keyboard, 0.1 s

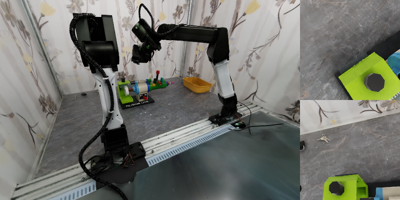R -81 134 722, -51 54 67, 86 31 41, 37. L -216 190 722, 16 77 62, 98 -6 -18, 35. Camera 430, 0 48 88, 100 0 0

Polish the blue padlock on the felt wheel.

R> d8 r9 w7 i1 q1 j1 x37 L> d11 f8 s3 k1 q2 j1
